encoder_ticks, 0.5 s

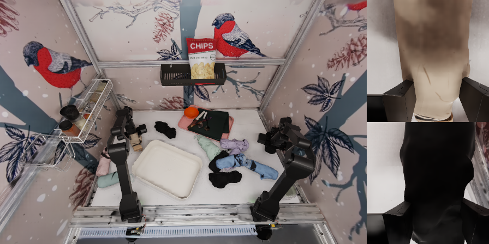R joints -27 111 80 -47 0 -3, 361 -485 49, 19 -9 -98, -40 -92 0, 38. L joints 12 134 113 -68 0 -9, 447 396 34, 1 0 -100, 36 -93 0, 38. Camera -131 62 875, 65 0 -76, -1 -100 -1
1744,3310,2953,1518,2044,2015,38,2179,3578,3339,1271,2049,1941,38

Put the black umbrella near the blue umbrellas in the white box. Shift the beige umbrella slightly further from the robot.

1882,3140,2957,1347,2028,2159,10,2189,3611,3416,1223,2046,2189,10
